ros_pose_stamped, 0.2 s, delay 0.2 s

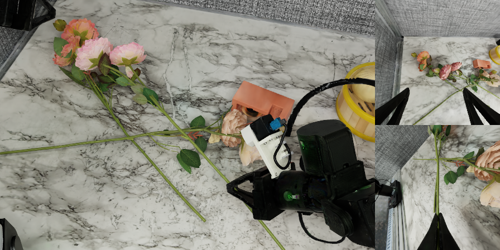R 235 7 76, 14 81 -56, 73 -47 -49, 2. L 374 401 256, 68 -22 -70, -16 -98 15, 93. Camera -116 -6 711, 58 15 -80, 26 -97 0
right_pose: {position: {x: 0.2353, y: 0.0068, z: 0.0758}, orientation: {x: -0.822, y: -0.325, z: -0.245, w: 0.397}}
right_gripper: {position: 0.0022}
left_pose: {position: {x: 0.3739, y: 0.4006, z: 0.2557}, orientation: {x: 0.920, y: -0.044, z: 0.377, w: 0.101}}
left_gripper: {position: 0.0928}

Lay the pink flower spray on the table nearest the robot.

right_pose: {position: {x: 0.1890, y: -0.0531, z: 0.0738}, orientation: {x: -0.760, y: -0.458, z: -0.159, w: 0.432}}
right_gripper: {position: 0.0000}
left_pose: {position: {x: 0.3738, y: 0.4004, z: 0.2556}, orientation: {x: 0.920, y: -0.045, z: 0.377, w: 0.102}}
